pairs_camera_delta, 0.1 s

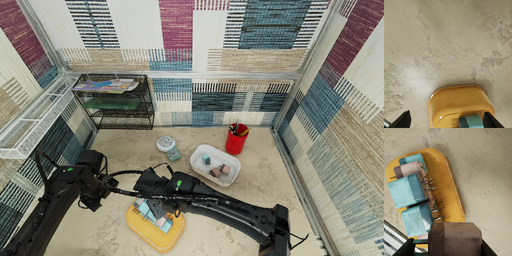R -99 258 628, -25 41 88, 77 -46 43, 61. L -332 264 694, -1 54 84, 54 -71 46, 74. Camera 840, 1 -69 -73

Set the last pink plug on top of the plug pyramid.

R: position x=-30 y=+1 z=-13 rotation rx=+0.1 ry=-5.7 rz=-5.5 grip=-41 | L: position x=+0 y=+0 z=+0 rotation rx=-0.1 ry=+0.0 rz=+0.0 grip=+1
